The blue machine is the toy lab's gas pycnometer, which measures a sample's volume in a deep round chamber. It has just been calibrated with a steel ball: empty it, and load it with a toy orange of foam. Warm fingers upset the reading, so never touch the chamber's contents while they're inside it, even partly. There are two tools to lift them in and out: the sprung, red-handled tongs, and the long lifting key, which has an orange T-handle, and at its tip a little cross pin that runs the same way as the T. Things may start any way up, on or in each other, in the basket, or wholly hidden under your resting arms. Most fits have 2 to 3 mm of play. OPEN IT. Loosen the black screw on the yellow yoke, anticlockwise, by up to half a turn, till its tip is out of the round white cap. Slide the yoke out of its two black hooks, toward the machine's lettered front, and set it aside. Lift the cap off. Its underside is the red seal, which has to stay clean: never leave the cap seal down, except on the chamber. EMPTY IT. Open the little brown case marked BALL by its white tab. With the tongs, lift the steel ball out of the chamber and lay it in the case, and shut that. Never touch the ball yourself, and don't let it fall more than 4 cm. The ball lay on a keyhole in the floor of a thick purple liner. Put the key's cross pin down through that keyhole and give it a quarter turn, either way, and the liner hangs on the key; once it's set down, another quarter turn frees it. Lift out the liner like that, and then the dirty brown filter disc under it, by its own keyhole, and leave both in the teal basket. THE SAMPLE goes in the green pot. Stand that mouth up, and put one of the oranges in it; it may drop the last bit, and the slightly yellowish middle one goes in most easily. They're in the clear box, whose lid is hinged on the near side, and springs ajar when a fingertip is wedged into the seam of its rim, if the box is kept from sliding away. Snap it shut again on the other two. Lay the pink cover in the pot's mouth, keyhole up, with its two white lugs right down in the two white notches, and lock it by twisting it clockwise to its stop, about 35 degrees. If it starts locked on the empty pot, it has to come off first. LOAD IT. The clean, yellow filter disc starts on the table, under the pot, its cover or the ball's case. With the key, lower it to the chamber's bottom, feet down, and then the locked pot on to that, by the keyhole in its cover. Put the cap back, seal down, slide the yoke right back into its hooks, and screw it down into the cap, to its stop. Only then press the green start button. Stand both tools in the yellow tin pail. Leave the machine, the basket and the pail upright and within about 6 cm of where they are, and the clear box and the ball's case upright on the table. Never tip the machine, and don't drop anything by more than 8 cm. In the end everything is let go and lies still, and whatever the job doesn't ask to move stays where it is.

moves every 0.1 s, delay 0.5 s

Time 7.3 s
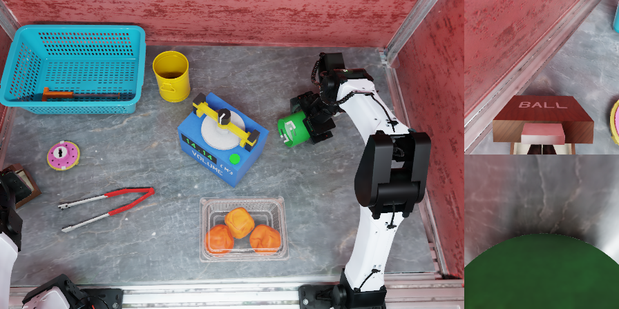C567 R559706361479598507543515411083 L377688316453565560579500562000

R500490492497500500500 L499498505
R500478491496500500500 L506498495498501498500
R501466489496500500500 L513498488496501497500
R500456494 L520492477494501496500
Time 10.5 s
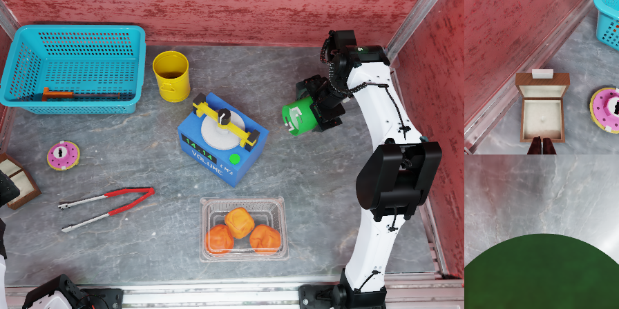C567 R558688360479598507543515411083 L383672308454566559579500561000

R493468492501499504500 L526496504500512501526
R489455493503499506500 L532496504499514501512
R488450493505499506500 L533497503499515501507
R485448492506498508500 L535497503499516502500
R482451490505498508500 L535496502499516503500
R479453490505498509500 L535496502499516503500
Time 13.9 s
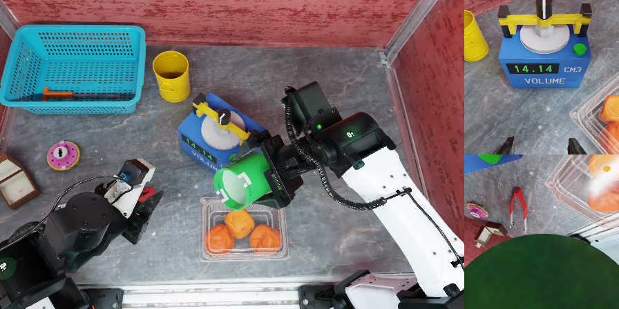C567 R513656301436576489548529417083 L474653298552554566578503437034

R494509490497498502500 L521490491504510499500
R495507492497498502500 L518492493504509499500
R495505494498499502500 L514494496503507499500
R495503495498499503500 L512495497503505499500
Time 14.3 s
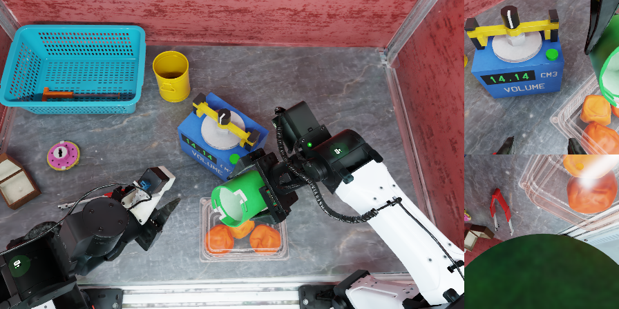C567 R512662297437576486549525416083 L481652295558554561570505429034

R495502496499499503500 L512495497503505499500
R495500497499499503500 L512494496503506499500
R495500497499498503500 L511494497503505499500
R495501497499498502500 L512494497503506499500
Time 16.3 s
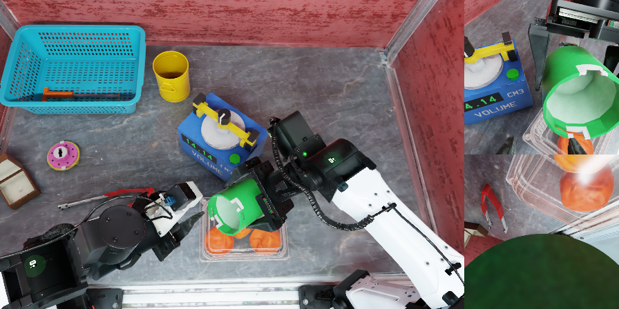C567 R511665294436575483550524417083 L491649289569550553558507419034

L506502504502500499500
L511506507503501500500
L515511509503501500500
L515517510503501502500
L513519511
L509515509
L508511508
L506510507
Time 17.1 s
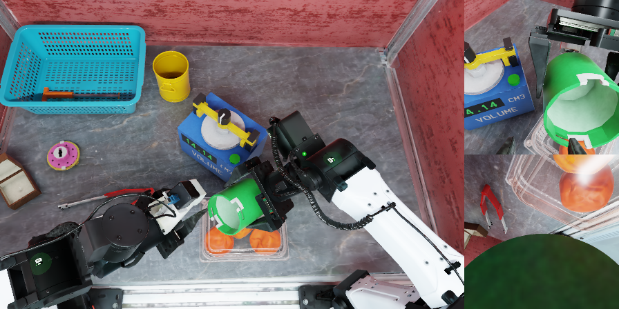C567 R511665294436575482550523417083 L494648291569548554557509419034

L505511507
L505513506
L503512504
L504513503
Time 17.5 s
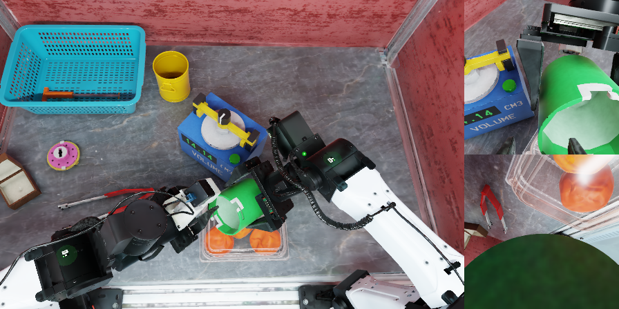C567 R511665294436575482550523416083 L498652294569548554556511418034

L503513503
L502513502
L501512501
L500510500
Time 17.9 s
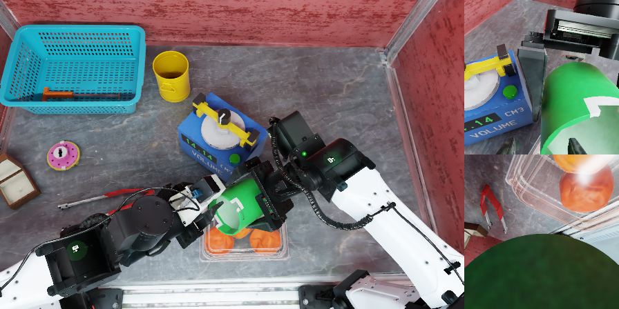C567 R511665294436575482550523416083 L500653296569547555557511419034

L499509499
L499510499
L499510499
L499509499
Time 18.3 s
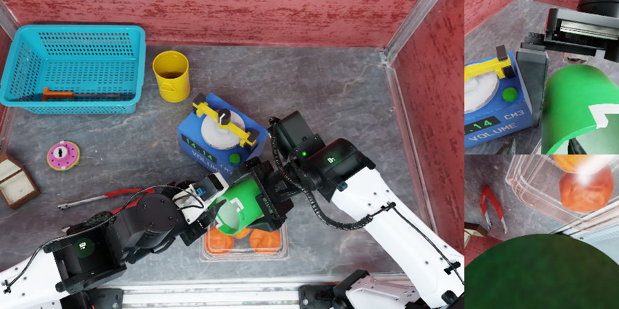C567 R511665294436575482550523416083 L501654297569547555557512419034

L500506499
L500502499500500501465
L500501500500500501465
L500500500500500501485
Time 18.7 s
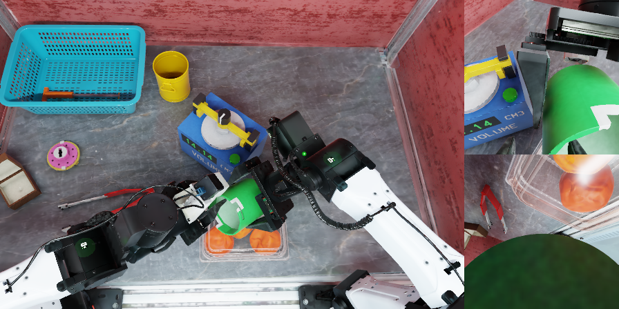C567 R511665294436575482550523416083 L501655297568548555557512419034

L499499500499499500495
L499499500499499500495
L499499500499499500495
hold
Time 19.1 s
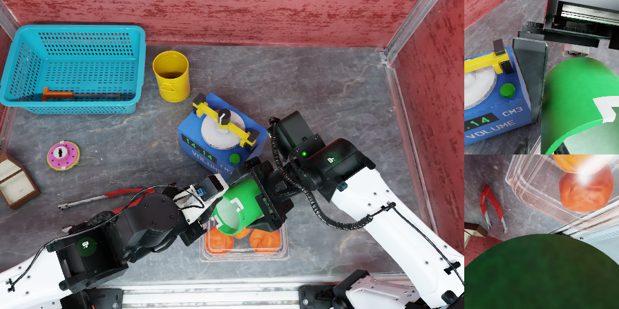C567 R511665293436575482549522416083 L501657297569549554556512418005

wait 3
R500500501500500501514
R500500501500500501507
R500500501501500501506
L502494502
L503491502503500497495
L504490502503500497495
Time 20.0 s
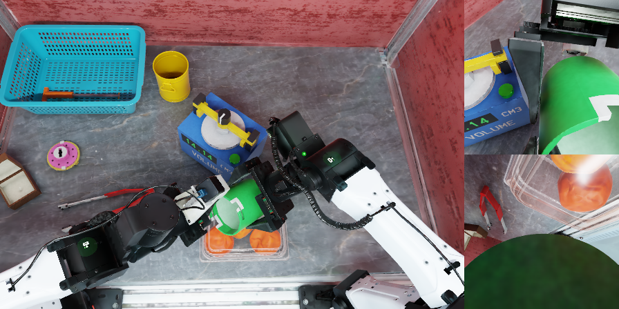C567 R511665293436575482549522416084 L501657296569549554556512418005

L504491502503500497495
L503491502503500497495
R505496498498500499500 L503493502502500497495
R510494497 L502496501
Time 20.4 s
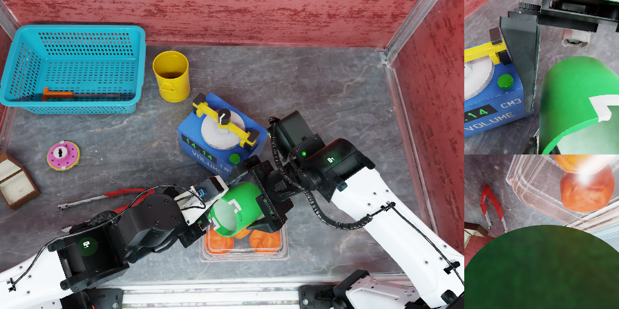C567 R511665294436575483550523416088 L500659296567552553556511418005

R515487496497499498500 L497498497501501500495
R520480497497499499500 L493499493500501502495
R522475498499498499500 L485498488499500503495
R522475498499496500500 L477497484498500505495
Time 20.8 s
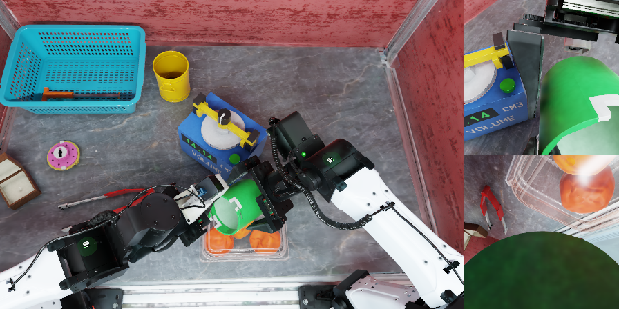C567 R511665294436575482550523416088 L501657297567550554557511419005

R520477498503492501500 L472498481497500506495
R518480499507488502500 L470500481496500508495
R516486499510484504500 L465506490492496513495
R514490499513481505500 L460512500489493517495
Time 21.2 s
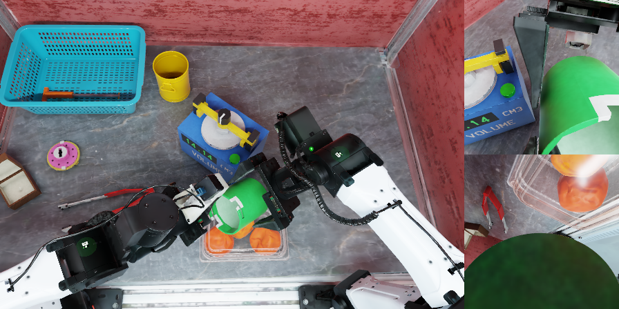C567 R515661295436575483550523416089 L500656296568549555557511419005

R513492499515479506500 L457516513486489520495
R512492500517477507500 L454522520484487521495
R508493500513483506500 L468525510485492518495
R507494500513483506500 L470528508484493516495
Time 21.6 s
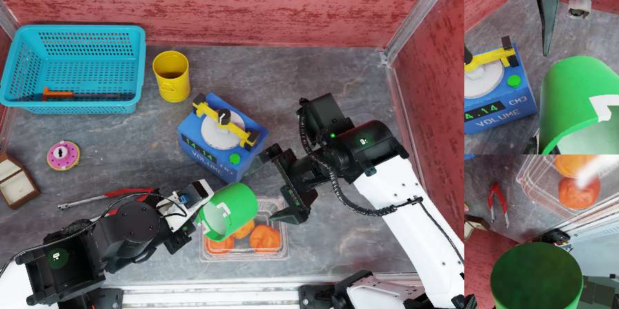C567 R522655296436575484557532424089 L492650292566552555557512419005

R507495500514483506500 L470528510484493515495
R506495500511486506500 L474522509486494512495
R506496501512486506500 L472523512486493512495
R506497500513485507500 L472525512484493512495
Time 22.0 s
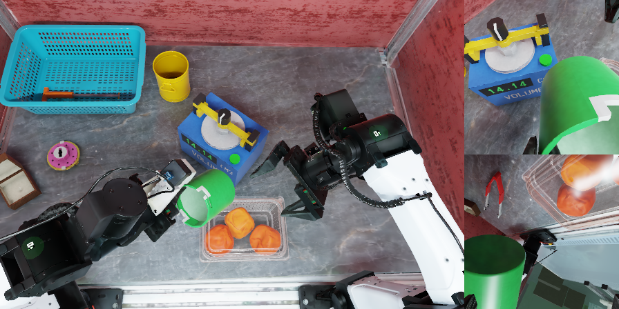C567 R526654297435574483567545441089 L481651301549565558568513428005

R505498500511487506500 L477524509485495511495
R505500499512487506495 L473527511484493511495
R506502498512486507495 L472528510482492510495
R505502498511488506490 L475526508483493509495
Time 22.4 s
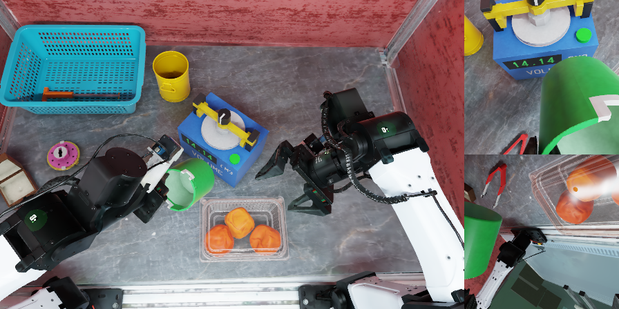C567 R528654298434573484572555458089 L473655308536575556575513435005

R505501499513487507490 L474527510482492508495
R505501498514486507490 L473528509481492508495
R505500498513488507490 L476525507482493507495
R505500499515488507490 L475527509481492506495
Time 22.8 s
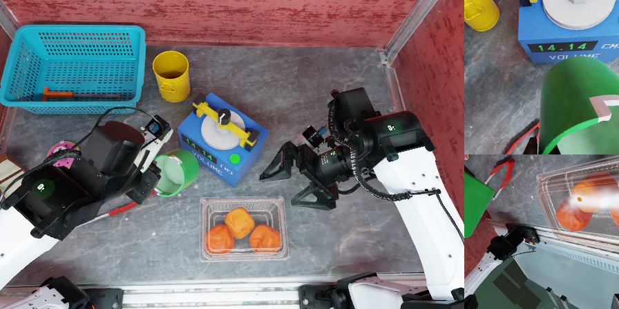C567 R531655299432572485573563474083 L466660316523583550581512443005

R504500499516487508490 L475529508480491506495
R503500499515488508490 L476528507481492505495
R503500500516488508490 L476531507480491504495
R503500500516488508490 L475532505479491504495
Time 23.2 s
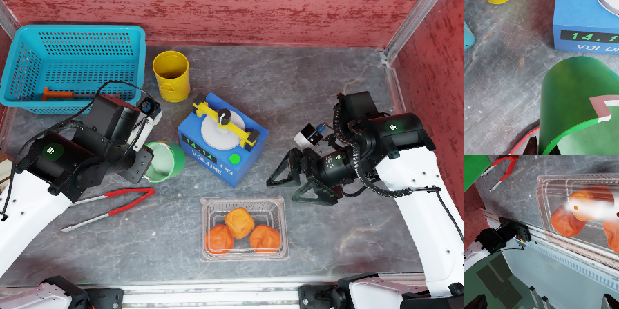C567 R533657299431571485572568490069 L458665324513590543587510452005

R503500500516489507490 L477531505479491503495
R503500500517489507490 L477534505478491502495
R503501500517488507490 L478535504478490501495
R504501500517489508490 L479535503478490500495
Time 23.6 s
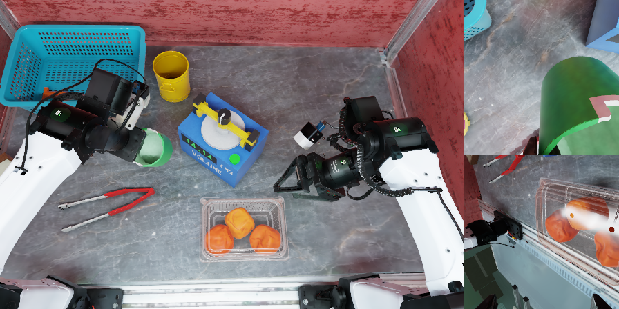C567 R534658299429569487569572505056 L452671332506594534591509460005

R504502501519487508490 L482533500479491500495
R505503501521486509490 L485530496480492499495
R505504502524485509490 L492521488483494499495
R506504502525485509490 L496514480485496499495
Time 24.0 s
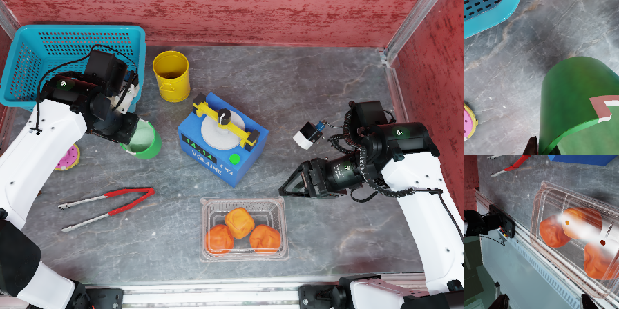C567 R536661300427568489565573523042 L444679342500597523595507470005

R505505502526485509490 L499509475487498499495
R505505502527485508490 L500507475488499499495
R505507502527485508490 L501507476488499499495
R505508503528485508492 L501507476488499499495
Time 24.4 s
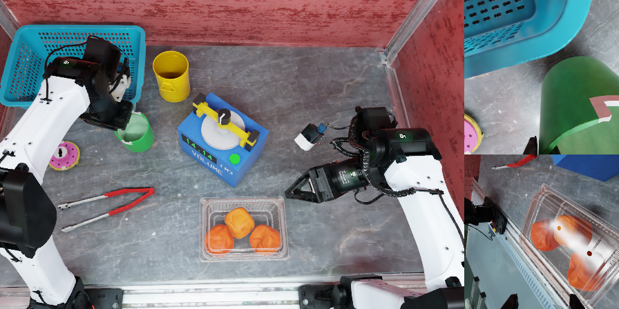C567 R539664300425565492557571543027 L439687350498599515597505477005

R505511504528486507493 L500507478489499499495
R504512505528486507495 L499506482491499500495
R505515506528487506495 L499505487493500500495
R505517506528487506500 L499504491495500500495
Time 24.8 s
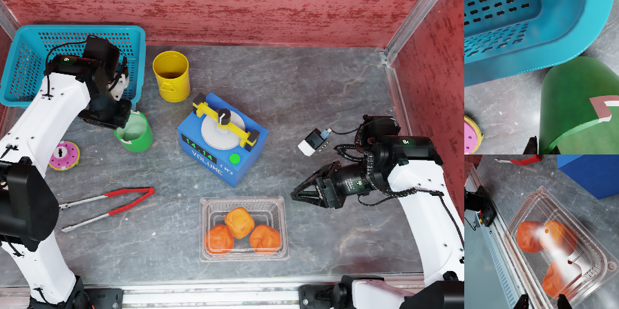C567 R542668301422563496545561565013 L439687349499599513598504478005

R505521505526489506500 L499503495
R505524505524490506500 L499501498
R505528504521491505500
R505531503519492505500
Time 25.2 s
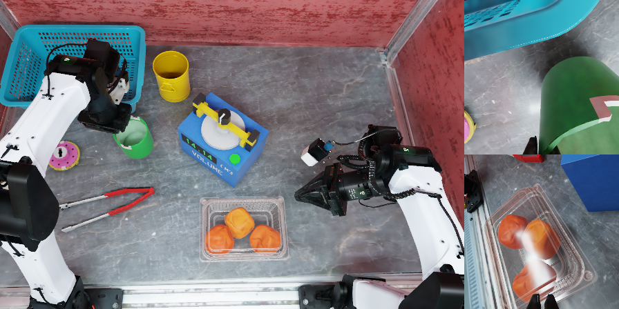C567 R545675302420559501532541586000 L439688344500600505598501479005

R503520503513494505500
R502518503512495504500
R502515503512496504500
R502518500510497504500
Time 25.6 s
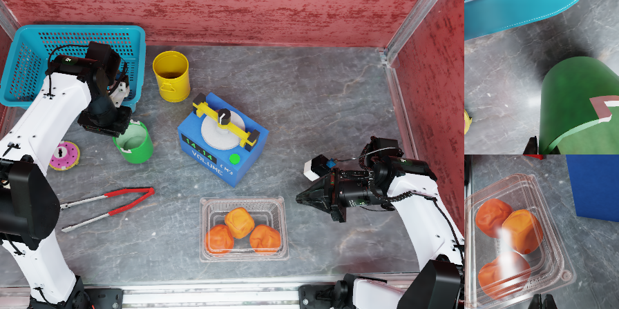C567 R547683302418557505523524594000 L439688343500600503598501479005

R501516500508497504500
R501512502507497504500
R499505502505498504500
R499504501503499505500
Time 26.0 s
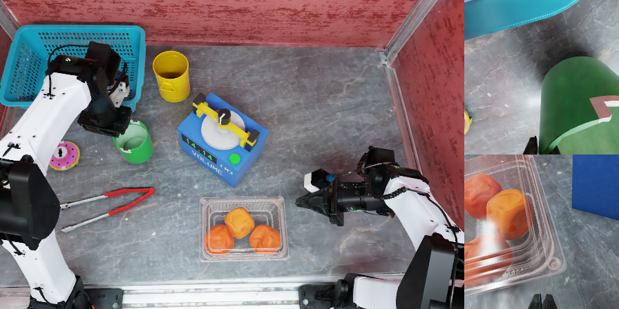C567 R548691302417555508516511598000 L439688343500600503598501479005

R499504499501500505500
R499506497500500505500
R499506497500500504500
R498506497500500504500
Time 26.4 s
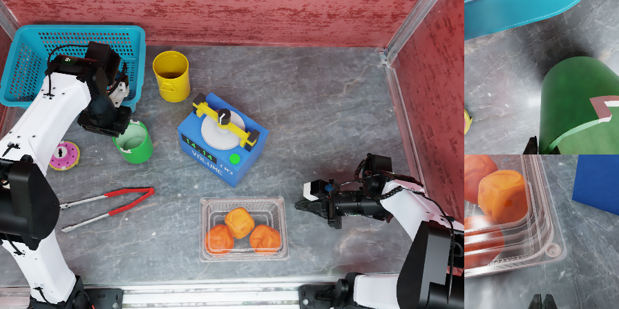C567 R550697303417554509512501599000 L439688343500600503598501479005

R498504498500500504500
R498502498498501505500
R498499498498501505500
R498498498497502505500
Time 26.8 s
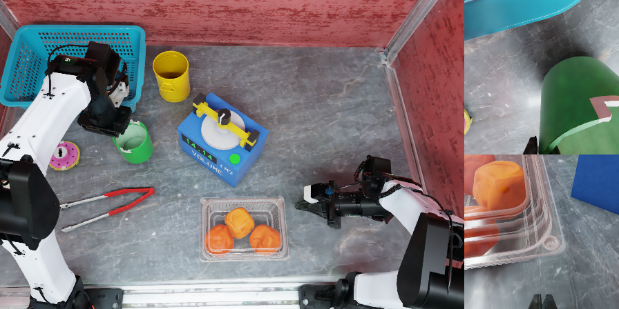C567 R550700302416554510511498599000 L439688343500600503598501479005

R497497497496502505500
R497497496496502505500
R498497497496501504500
R498498497496501503500
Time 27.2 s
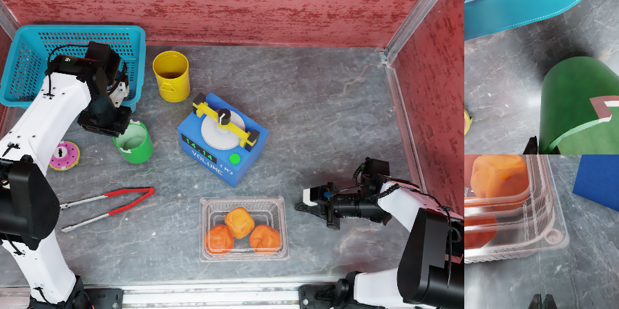C567 R550701303416553511510496599000 L439688343500600503598501479005

R499498497497500502500
R499498499
hold
hold
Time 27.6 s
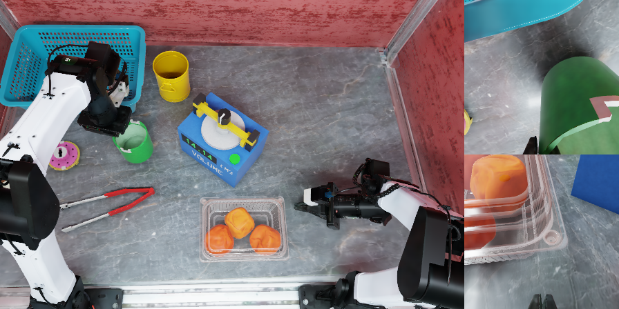C567 R550701303415551511511496599000 L439688343500600503598501479005

hold
hold
R501500502
hold
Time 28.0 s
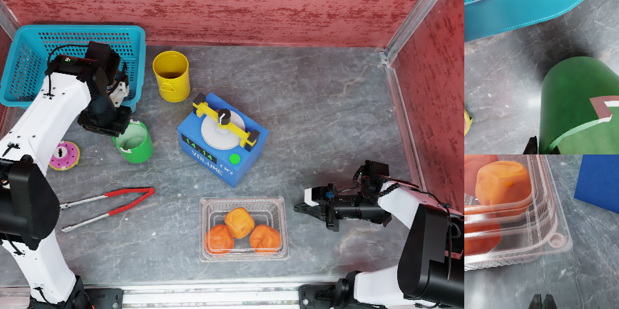C567 R549701301414550510511500599000 L439688343500600503598501479005

hold
hold
hold
hold
L501502501
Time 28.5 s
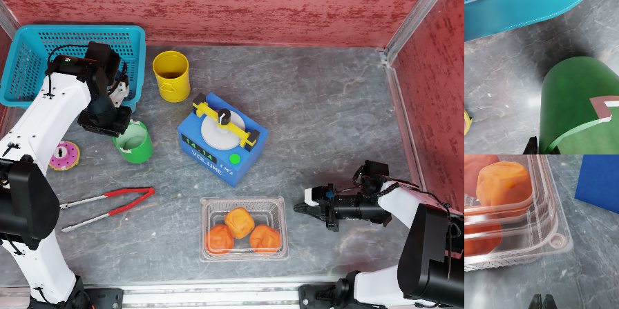C567 R549701302414550510511500599000 L439688343500600503598501479005

L501504501501500500495
L502509501
L502513501501501501495
L503511501
L502509502
L501506502501500501495
L501503502
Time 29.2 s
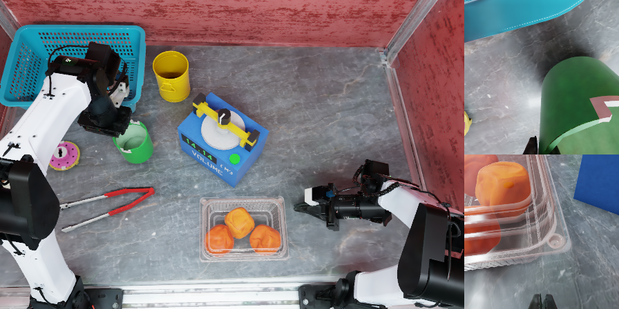C567 R550700302414550510511499599000 L439690343500600503598501479005

L501501502
L501501503
L501501503
L501501503
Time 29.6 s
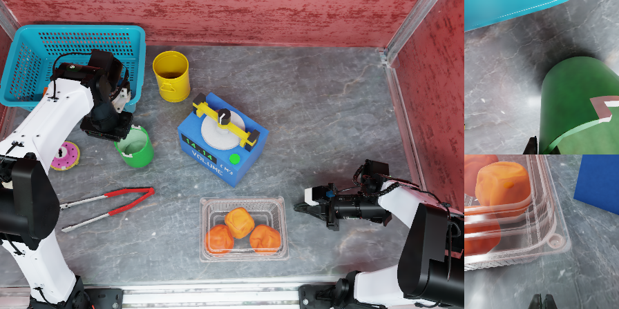C567 R550700302414550510511499599000 L439694342499600502598501479005

L501501503501500501519
L501501502501500501519
L501501501500500501516
L501501499
L501501498
L500501498
hold
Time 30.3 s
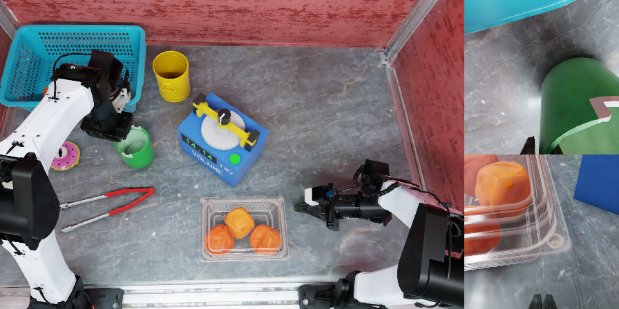C567 R550700302414550510511499599000 L439694343499600504598502479022

L499494495498500500500
L499488491496500500500
L502475492498501498500
L505463495500503496500
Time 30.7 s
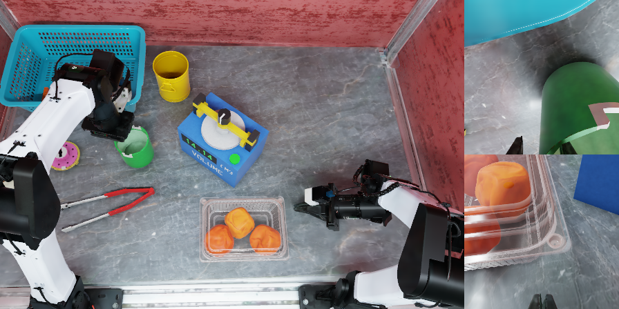C567 R550700302414550510511499599000 L439694343499600503598502479023

L513461491503508491500
L521461485506513486500
L527465477508518482500
L530467475511520479500
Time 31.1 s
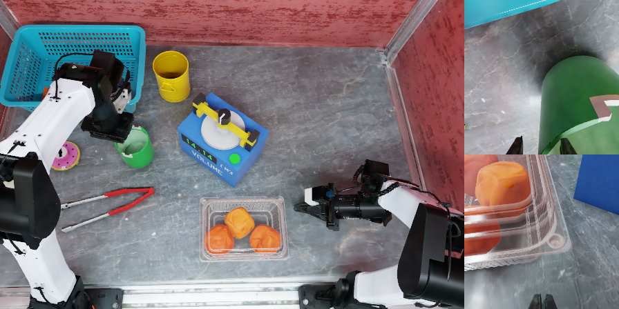C567 R550700302414550510511499599000 L439691342498600501598502479023

L532474476513522478500
L533480479515522478500
L534485481516523478489
L534487483517523478489
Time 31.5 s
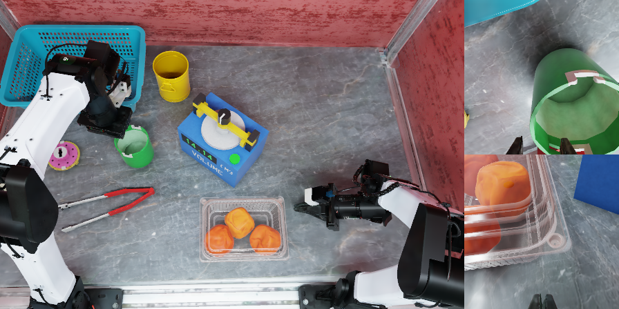C567 R550701302414550510511499599000 L442684340506600504596495472023

L534488484519524478489
L533489485520524478495
L533489484521524478500
L533489485521524478500
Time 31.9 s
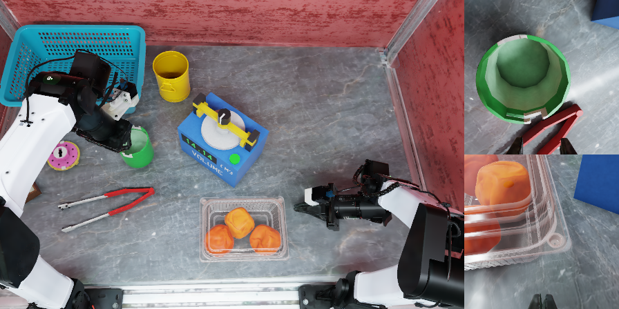C567 R550701302414550510511499599000 L450680329527596509586481453016

L533490485522524478500
L533490485523524478500
L533490485524523479500
L533489486524523479500
